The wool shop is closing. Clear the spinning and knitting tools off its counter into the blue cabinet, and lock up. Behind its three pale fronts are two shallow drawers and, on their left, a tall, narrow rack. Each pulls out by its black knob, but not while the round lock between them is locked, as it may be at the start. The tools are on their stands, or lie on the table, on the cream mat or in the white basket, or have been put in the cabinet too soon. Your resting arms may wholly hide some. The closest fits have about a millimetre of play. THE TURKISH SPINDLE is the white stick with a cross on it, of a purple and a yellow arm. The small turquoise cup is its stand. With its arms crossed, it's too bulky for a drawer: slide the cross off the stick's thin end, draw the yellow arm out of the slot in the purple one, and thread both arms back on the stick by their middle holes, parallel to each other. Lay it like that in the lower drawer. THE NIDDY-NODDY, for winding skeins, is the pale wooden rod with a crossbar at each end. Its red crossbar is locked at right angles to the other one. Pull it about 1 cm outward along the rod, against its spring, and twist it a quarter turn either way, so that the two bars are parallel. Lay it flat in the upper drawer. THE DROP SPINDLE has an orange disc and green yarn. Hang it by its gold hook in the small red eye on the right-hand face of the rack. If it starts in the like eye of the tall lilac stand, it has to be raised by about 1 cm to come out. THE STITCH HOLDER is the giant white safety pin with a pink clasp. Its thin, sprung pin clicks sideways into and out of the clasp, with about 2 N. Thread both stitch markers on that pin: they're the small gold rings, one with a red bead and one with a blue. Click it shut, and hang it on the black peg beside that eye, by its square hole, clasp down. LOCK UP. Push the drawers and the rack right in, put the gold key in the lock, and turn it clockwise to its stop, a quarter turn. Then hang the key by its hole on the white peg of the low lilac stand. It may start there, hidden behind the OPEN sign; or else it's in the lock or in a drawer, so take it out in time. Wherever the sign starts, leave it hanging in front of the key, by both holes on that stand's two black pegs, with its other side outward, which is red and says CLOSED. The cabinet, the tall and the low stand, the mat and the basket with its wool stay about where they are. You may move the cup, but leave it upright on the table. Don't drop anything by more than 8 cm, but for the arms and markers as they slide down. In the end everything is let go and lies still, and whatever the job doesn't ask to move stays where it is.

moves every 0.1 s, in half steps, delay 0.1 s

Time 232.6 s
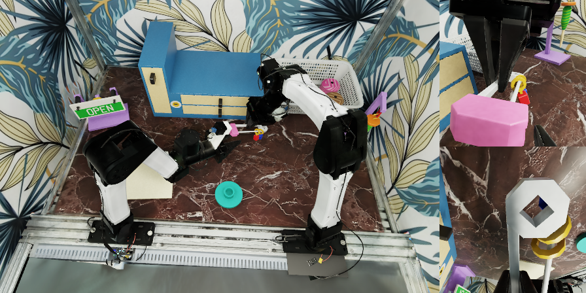C559 R530675379458590496533511406007 L523677373585510551551502414033

hold
hold
L493502495
L487502490500502500500
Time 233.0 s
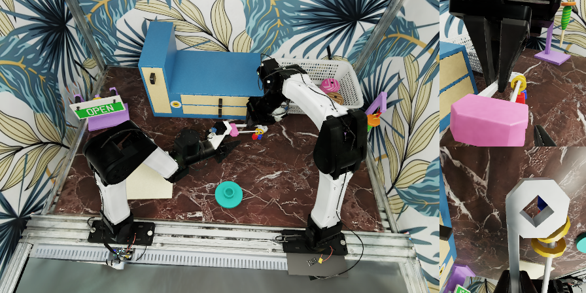C559 R530675379458590496533511406007 L523677373585510551551502414033

L465502480497502503500
L450496474497502503500
L430484480496496505500
L420486489490492507500
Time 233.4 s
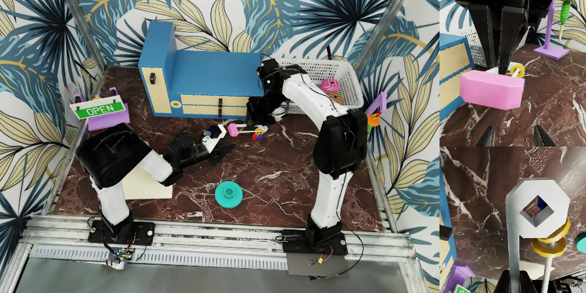C559 R530675379458590496533511406007 L515677369584512552552502415033

L437498494490494509500
L438504506487488510500
L436510516484482512500
L428508521482476512500
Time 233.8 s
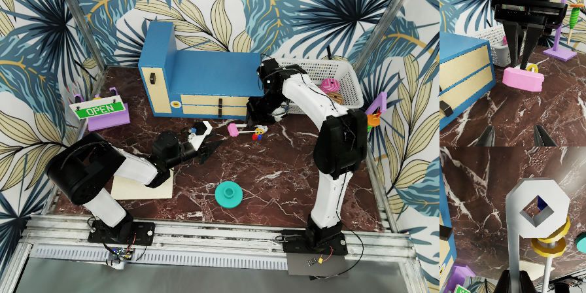C559 R530675379458590496533511406007 L504674370580514558559501419033

R496498505505498502494 L421498531483470510500
R489496510512496503494 L421500535480466511500
R485496515518494504494 L423504536480464511500
R479494513524488504494 L424498539480462511500
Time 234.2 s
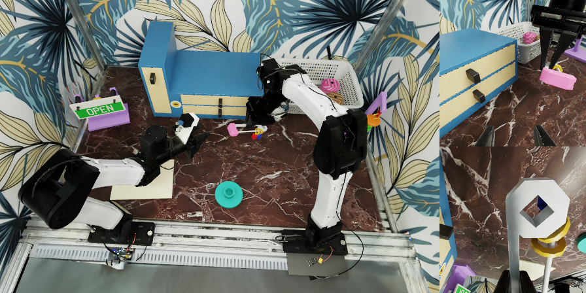C559 R529675379457590497534513407007 L492669375570517569571500429033

R476492509531484505494 L424488543483460510500
R479490508531484503494 L436482542485462509500
R476488509535482505494 L435472543486460507500
R474488510540480504494 L432472545484458506500
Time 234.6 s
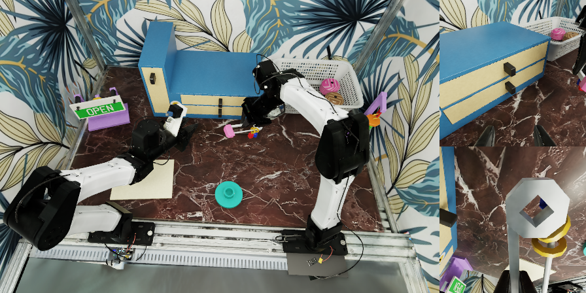C559 R525674379455589504540524411007 L482665380556522580582499443033

R476492509538482504494 L436476542487462505500
R473490512540480504494 L433472543487460505500
R469488515544478504494 L431472544487460505500
R473488517540480504494 L438470541489464504500
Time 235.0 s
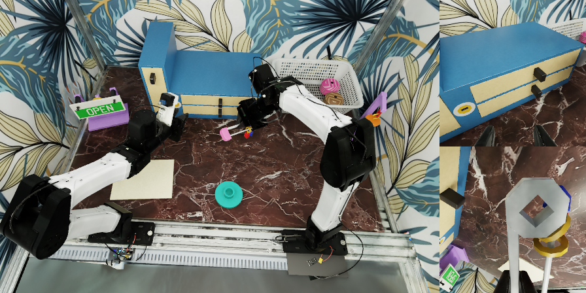C559 R521674377453587512547537420007 L472660386540527588591499459033

R471486516541480505494 L433466543492462503500
R470484518543480506494 L431468544490462502500
R474484515541482505494 L435472543490464502500
R471482516541480505494 L434474550490466502500
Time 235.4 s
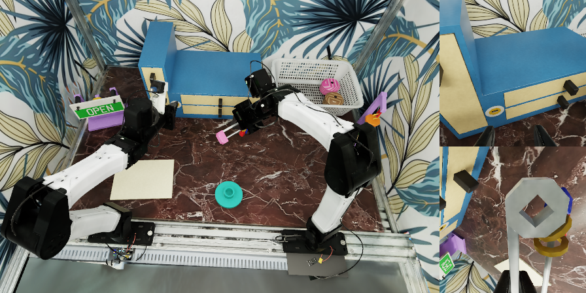C559 R517673376450584520554549431007 L462653392523528593597499476033

R469478517543480506494 L433480553490466502500
R470480518543480506494 L435484552490468502500
R465480515548478506494 L438488560493470501500
R462476516551476507494 L442494566493472501500
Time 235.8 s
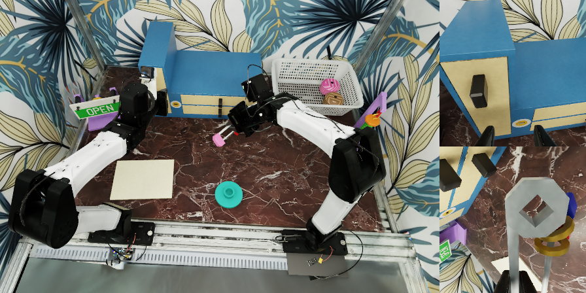C559 R513673375446580527559559445007 L453650400509530595600499491033

R469476517545482507494 L457500553495480502500
R466472518547480508494 L470506548495486502500
R463468519553478508494 L485510544496492500500
R459468515557474510494 L490504542
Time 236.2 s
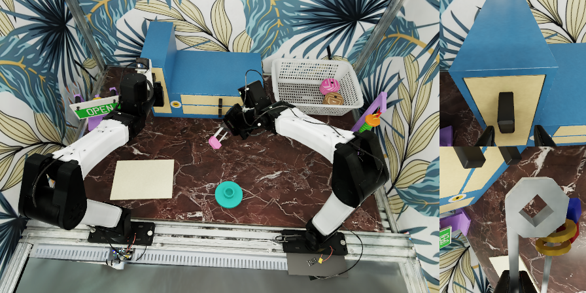C559 R509673374441574533563567461007 L448652407501534594600500499033

R455464513561472510494 L492500534
R453460517563472510494 L493488521
R452456516565472511494 L495480517505498498500
R452454516566472514494 L496480514505498498500
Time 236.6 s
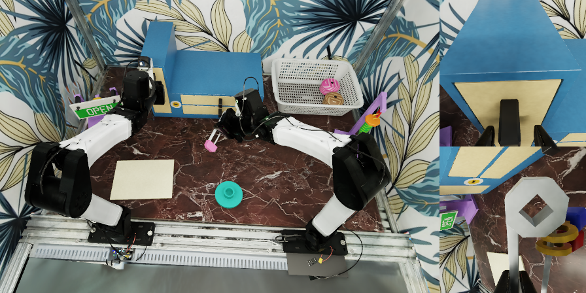C559 R503673372435565539565574486007 L448655410500535594600501500033

R452454514566472514494 L496482514
R451452511566470514494 L497484512503498499467
R450454509566470514494 L497486512503498499467
R447458505564468513494 L496488509503498499485
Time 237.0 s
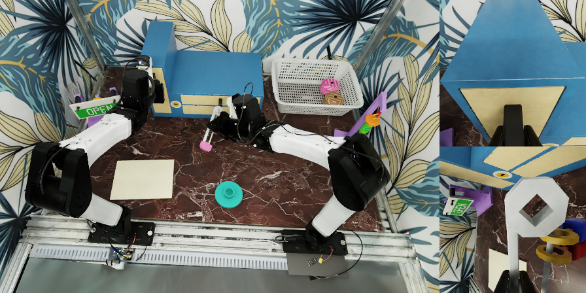C559 R497670372427552544563577513007 L447654410499535594600500501014

R449470502562468512494 L500488509503502499487
R450478500559468511494 L500488509504502500487
R451482498559468511494 L500488509504500500487
R450478495559468511494 L499488502
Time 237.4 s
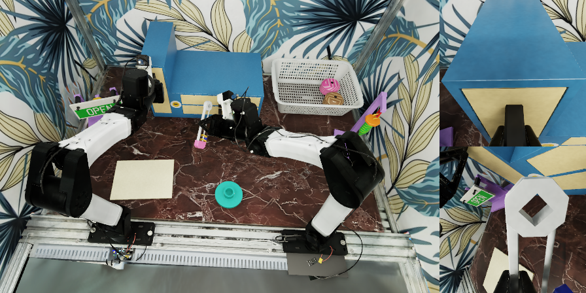C559 R491669372419540543557572539007 L447654410499535594600500501014

R450476493561466511494 L501488494
R451476492561466511494 L498492471504500502490
R452478490561466511494 L497496448502498501490
R454476491558468512494 L494500419499498502490
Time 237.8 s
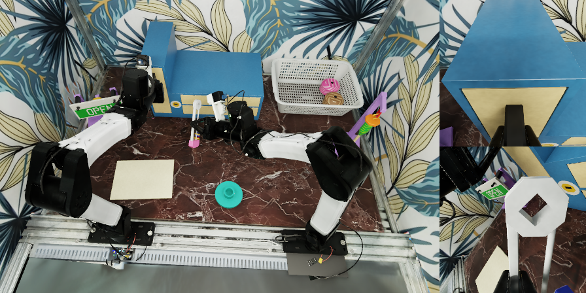C559 R485670371412530537547562562007 L447654409499535594600500501014

R457470490557470514494 L489502401
R463464495551474514494 L487504409498496504490
R465460495548476515494 L487506409496496505490
R465462495548476515494 L488508407496496505490
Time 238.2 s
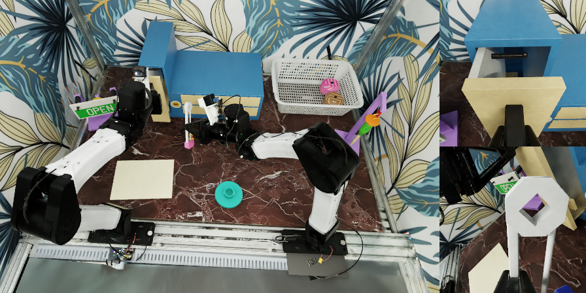C559 R480670370407522530537551578007 L447654397499536593600500501014

R466468494546478514494 L484510403495494507490
R466476494545478511494 L480512397495492507490
R466478492545476511494 L477512398494490508490
R466476492545476511494 L475514402496490509490
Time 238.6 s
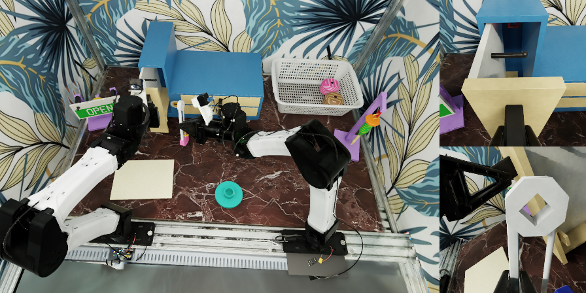C559 R475669370404516523528539588007 L446654383499536593600500501014

R466478492545476511494 L474512401498490510490
R466480492545476511494 L474508401500490511490
R469482491543478512494 L473508412500490511490
R470484493543480512494 L478502420503492508490
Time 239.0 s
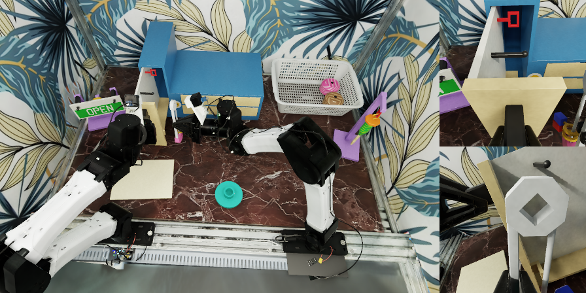C559 R470668370402510515517525595007 L446654368499537593600500501014

R470484493543482512494 L484498432504494506490
R471484496539484511494 L486494442507494505490
R469488495535486509494 L492492455508496501490
R469490495531488509494 L495488467509498500490
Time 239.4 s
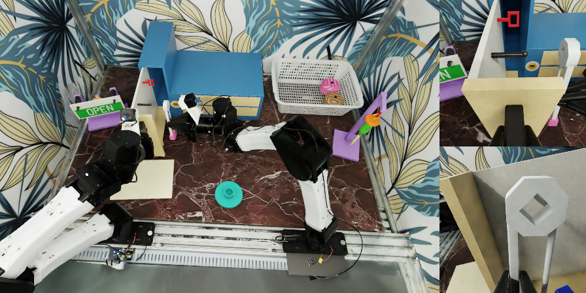C559 R466667370401506509509511599007 L446654358499537593600500501014

R471496496525490507494 L496484479510500498490
R476500496519492506494 L497484488510498498490
R479502497515494506494 L496484494510498498490
R480504500511496505494 L497484497509498500490
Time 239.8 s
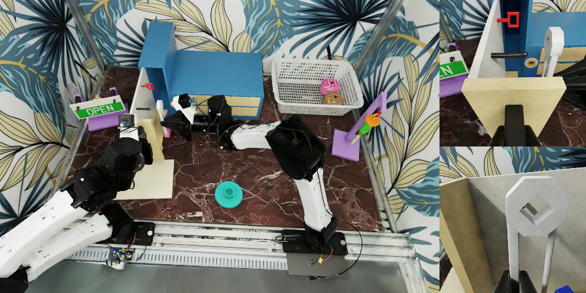C559 R462665370400504505505504600007 L446654355499536593600500501014

R480506500509498504494 L497484497509500500490
R482506501507498503494 L497484497510500498490
R482508501505500502494 L497484497509500500490
R488510503505500502494 L498486499507500499490
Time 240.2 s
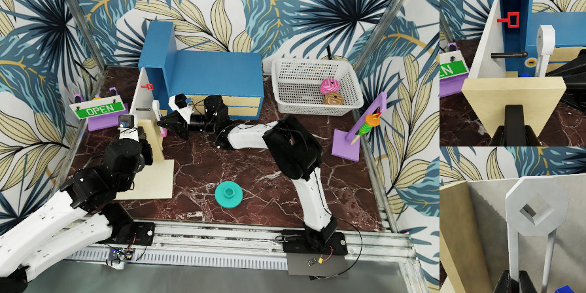C559 R459665370400503503503502600007 L446654355499536593600500501014

R492512503 L497488501507498499490
R496512505 L499488502507500499490
R497510507505502502494 L499488502507500499490
R498510505505502502494 L497488501507500499490
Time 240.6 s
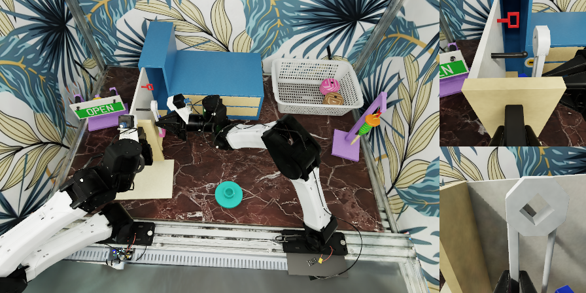C559 R459665369400503503503502600007 L446654355499536593600500501014

R498506505505502502494 L497488501506500501490
R498500504505502504494 L499488502506498501490
R501492503505500504494 L499488502
R499492502 L497488501
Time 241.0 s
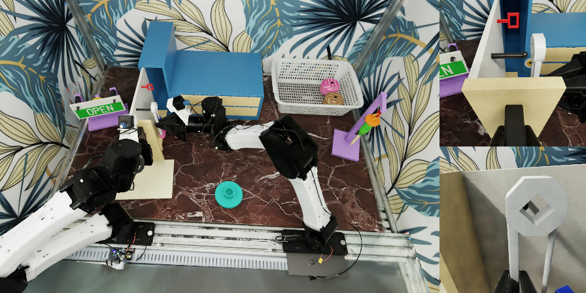C559 R458667370400503503503501600007 L446654355499536593600500501014

R500494500 L497488501
L497488501
L497488501
L497488501
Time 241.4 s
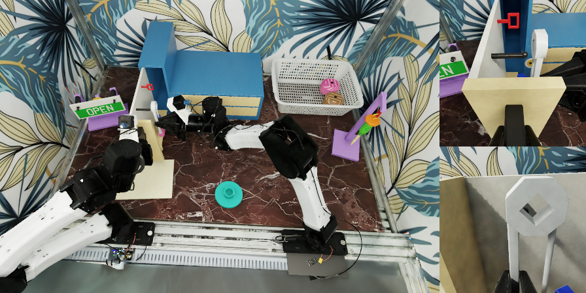C559 R458666370400502503503500600007 L446654355499536593600500501014

L497488501
L497488501
L497488501
L499488502
L497488501
L497488501
L497488501504500500524
L499488502504500500524
L499490502504500500520
L498510499
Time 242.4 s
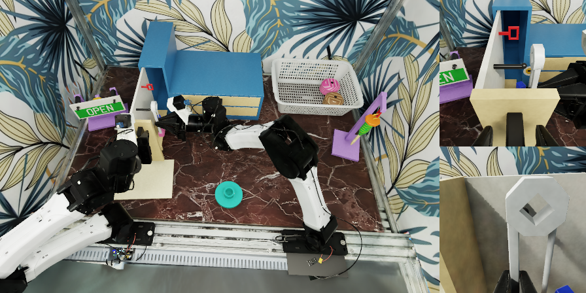C559 R458666370400502503503500600007 L446649355500528596600496501037

L499526497490500507500
L499528497489500506500
L499526497489500506500
L499522497492500503500
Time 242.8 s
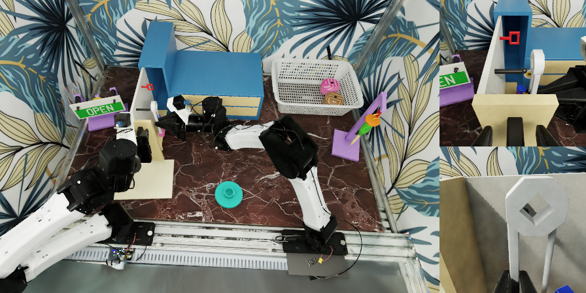C559 R458666370400502503503500600007 L446650355499530595600499501037

L495516496494500504500
L492514494494498504500
L482514486494494508500
L474510475494490513500
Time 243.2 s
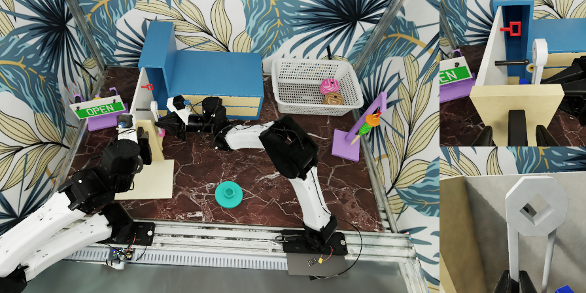C559 R458666370400502503503500600007 L445653355497534594600502502037

L480498467499492508500
L482484466503494503500
L483478469505494498500
L480480476505492498500
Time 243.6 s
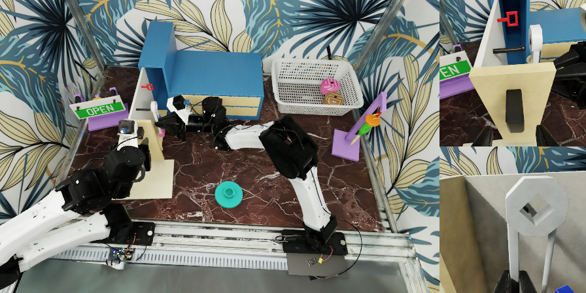C559 R458666370400502503503500600007 L446652350499535594600506499037

L488478477504494491500
L497476477504496486500
L498480484503494488500
L492490494502492495500
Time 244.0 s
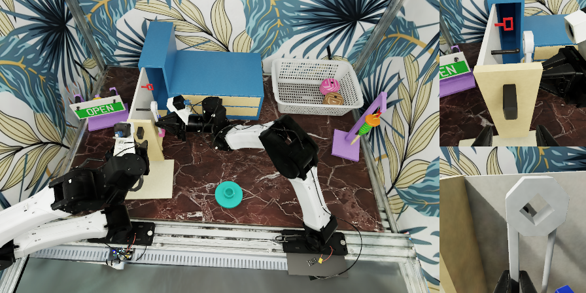C559 R458666370400502503503500600007 L448649346505534594600499495037

L482500501503488499500
L482498501503490499500
L485498500503492499500
L488498501504494502500
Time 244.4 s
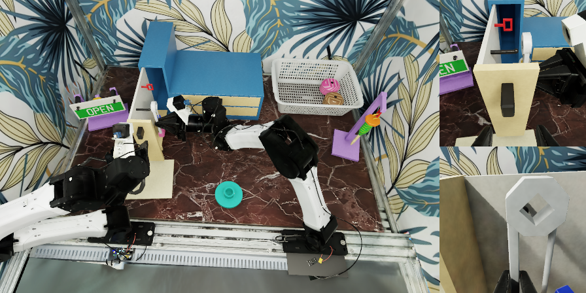C559 R458666370400502503503500600007 L446649346502534594600498499037

L491496500
L496496500
hold
hold
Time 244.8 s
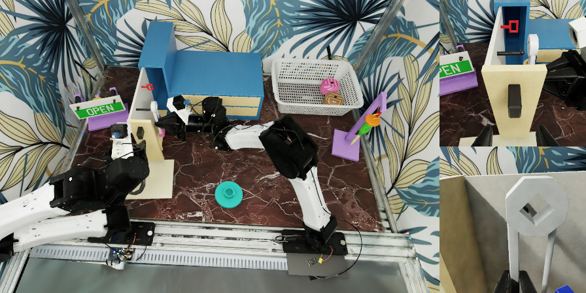C559 R458666370400502503503500600007 L445649346499533594600499501037

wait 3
R501500498
R502500496
R505500493
R510498491
R517498490
R523498488
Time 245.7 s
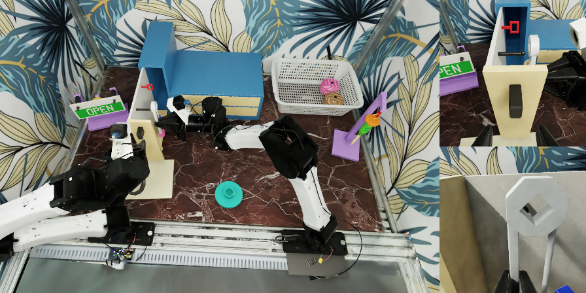C559 R458667370400503503503501600007 L445649346499533595600499501037

R520490489
R514476489
R510466493506502507494
R503466493506502507494
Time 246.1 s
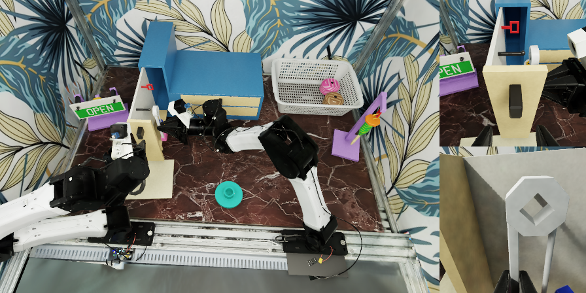C559 R459670369400505503503503600007 L445649346499533595600499501037

R496466494506502507494
R496466494506502507494
R495468496506502507494
R491468496506502507494
R492468494506500507494
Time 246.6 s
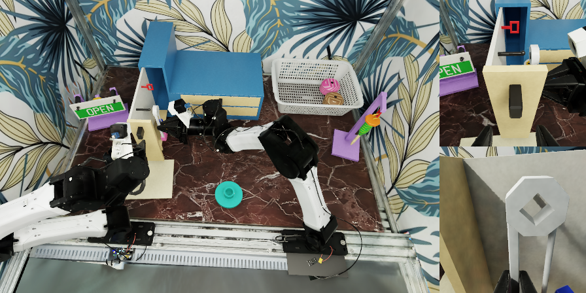C559 R459670369400505504504502600007 L445649346499533595600499501037

R493470495505500504494
R496476494
R496478494
R498480495
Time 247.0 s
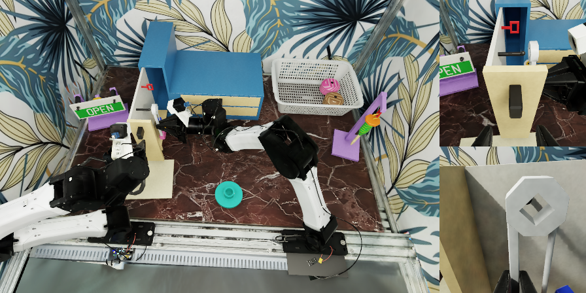C559 R458668369400504504504501600007 L445649346499533595600499501037

R498480495
R498480495
R498480495
R499480497
R503482499
R502488501
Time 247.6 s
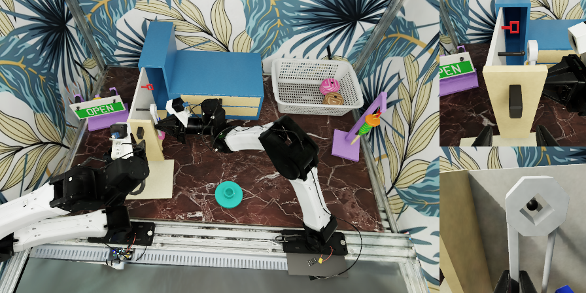C559 R458666368400503504504501600007 L445649346499533595600499501037

R502496501
R501504503
R501504503
R502504501
R502504501
R501504503
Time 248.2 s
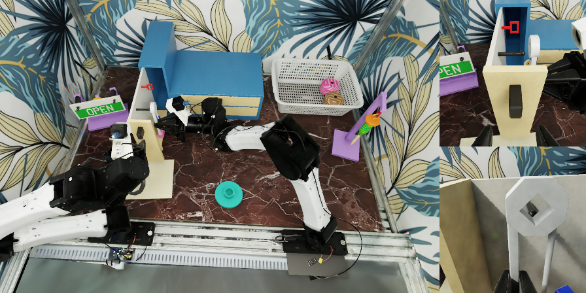C559 R458665368400503504504500600007 L445649346499533595600499501037

R501504503
R500504500
R502504501
R502504501
R499506502
R498506499
R497508501498502499494
R496512500
R494514499497504497494
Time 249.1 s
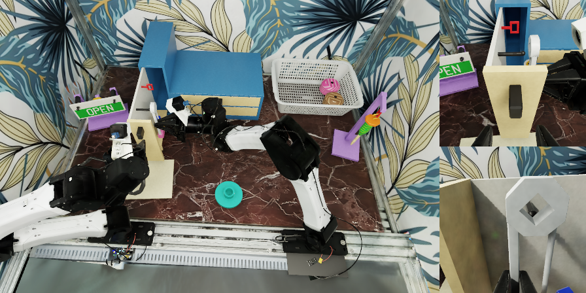C559 R458665369400503504504500600007 L445649346499533595600499501037

R492518499495504496494
R490522498493504495494
R489526495494502493494
R488530493492502492494
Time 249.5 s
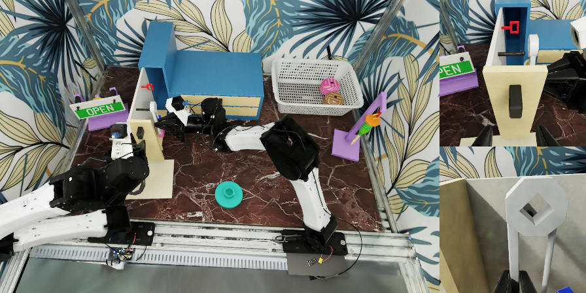C559 R458666369400503506506501600007 L445649346499533595600499501037

R488534493491502492494
R487536494491502492494
R487536494491502490494
R489536495491502490494
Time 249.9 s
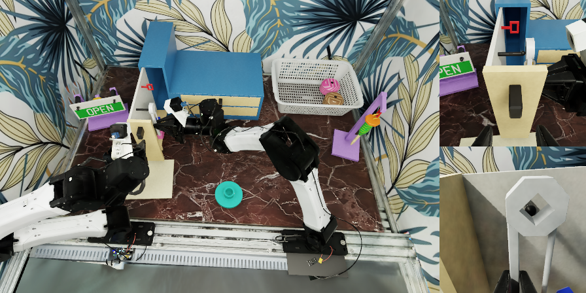C559 R457667368400505508508502600007 L445649346499533595600499501037

R489534495492502492494
R491528496494502493494
R491526496495500496494
R491526496495500496494
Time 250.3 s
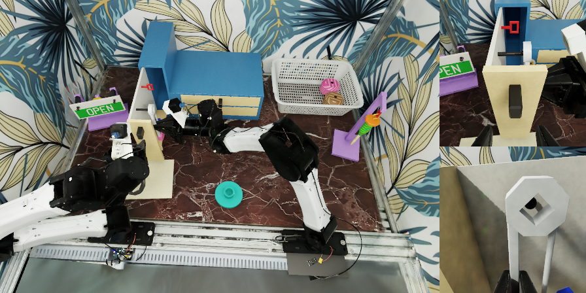C559 R456668368401507509509504600007 L445649346499533595600499501037

R492524494
R493524495
R493524495
R495522498
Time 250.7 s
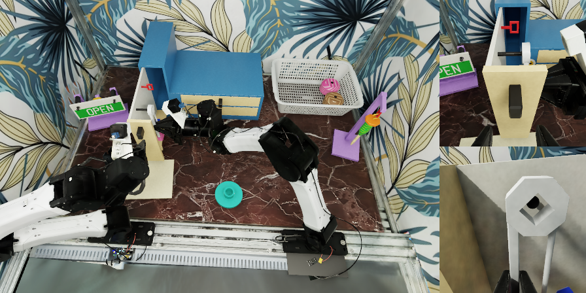C559 R456669368401508509509504600007 L445649346499533595600499501037

R497518501
R498518499
R501516498
R501516498
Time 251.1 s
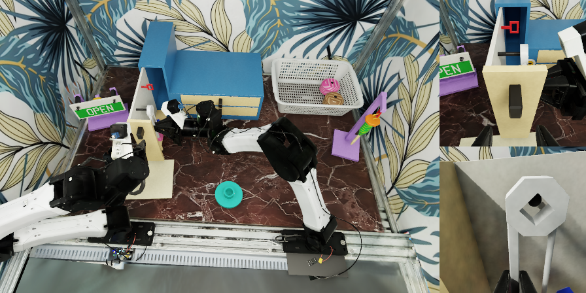C559 R455669368401507509509503600007 L445649346499533595600499501037

R501516498495498496494
R501516498
R501516498
R502516501
R503516499
R502516501
R503516499
R502514501
R503514499
R502514501
R502514501
R503512499
R501510498
R501510498
R501510498
R501510498
R501510498
R501510498
R500510500
R500510500
R501510498
R501510498
R500510500
R498512499
R494514499
R489514500
R483516499
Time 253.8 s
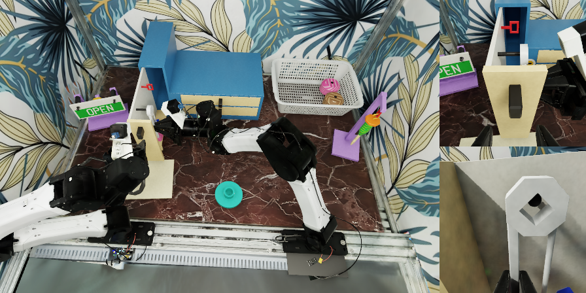C559 R455669368401506508508503600007 L445649346499533595600499501037

R478516499
R481516498
R479516497497504497494
R479514497497504497494
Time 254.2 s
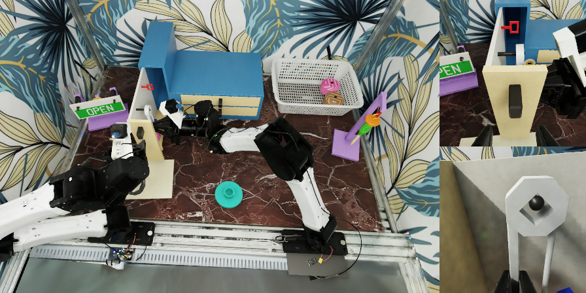C559 R453669368400506507507503600006 L445649346499533595600499501037

R477514497496504494494
R479510497496504494494
R481506498498504495494
R483506499497504497494
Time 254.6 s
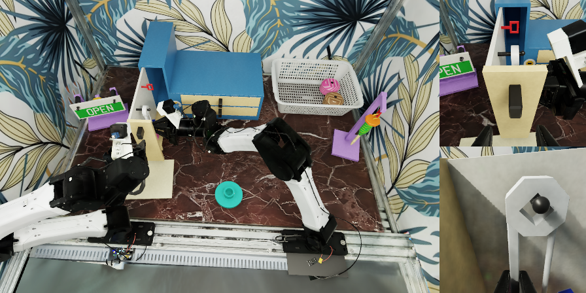C559 R451669368400506506507504600006 L445649346499533595600499501037

R487504499
R489504500
R490504498
R490504498
R490504498
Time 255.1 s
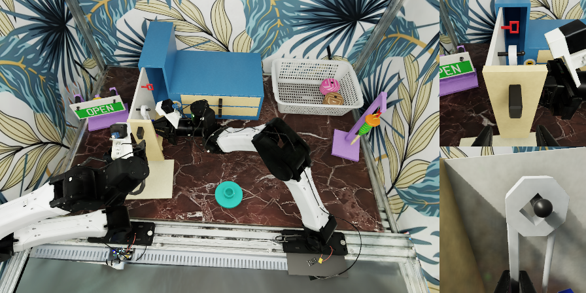C559 R451669368400507507507504600006 L445649346499533595600499501037

R492504499
R494504499
R498504499
hold
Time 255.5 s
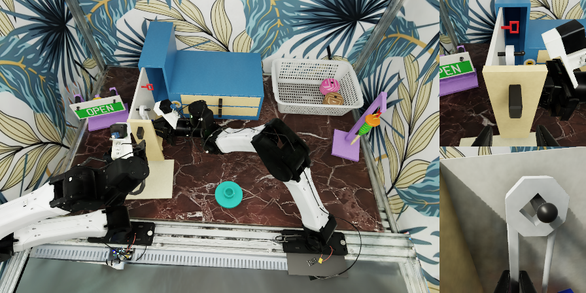C559 R450669368401507508509504600006 L445649346499533595600499501037

hold
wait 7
R500504500498500499517
R500504500498500499517
R500500500500500500514
